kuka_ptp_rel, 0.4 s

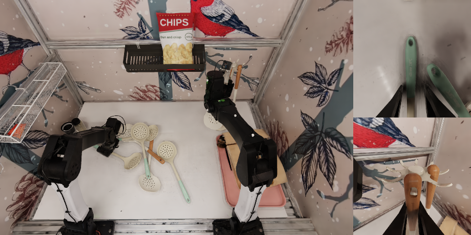R joints 16 106 95 0 46 7, 548 -287 346, 84 -52 -15, -53 -85 2, 19. L joints -8 110 65 -34 -23 -73, 373 315 15, 22 37 -90, 91 -41 5, 37. Camera -113 -56 874, 64 0 -77, -1 -100 0

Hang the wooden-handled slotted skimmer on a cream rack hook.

R: PTP_REL {A1 -0.01, A2 0.04, A3 -0.07, A4 0.18, A5 -0.02, A6 -0.44}
R: GRIP(0.0)
L: GRIP(36.6)
